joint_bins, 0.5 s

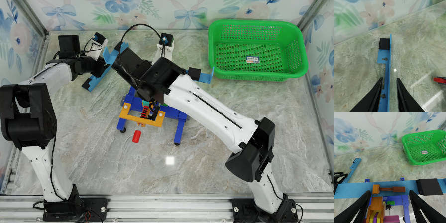R joints 53 125 129 -71 43 59, 389 12 242, 71 -19 -68, -26 -96 0, 81. L joints 3 124 85 -12 23 27, 546 262 64, 60 -38 -71, -54 -84 -1, 30. Camera -2 0 844, 39 1 -92, 0 -100 -1

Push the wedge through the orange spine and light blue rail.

128 128 128 128 128 128 224 128 128 128 128 128 128 83
